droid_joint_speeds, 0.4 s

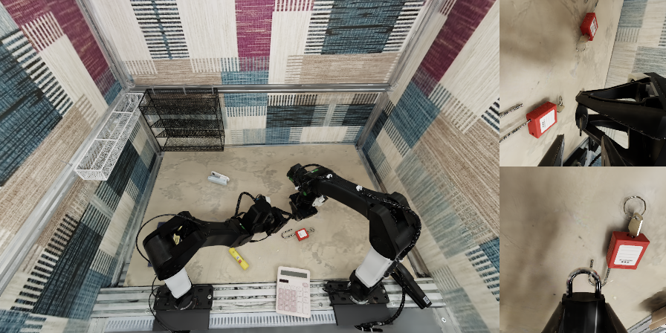R joints 31 100 74 -63 -8 97, 263 -125 96, -6 13 -99, -92 -40 0, 32. L joints -53 97 42 27 11 -84, 244 -80 113, 35 -81 -46, 19 -43 89, 32. Camera -118 64 884, 63 0 -77, -3 -100 -2

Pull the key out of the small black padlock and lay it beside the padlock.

[0.00, 0.01, 0.01, 0.00, 0.01, 0.01, 0.81, -0.03, 0.22, 0.11, 0.15, -0.03, 0.00, 0.71]
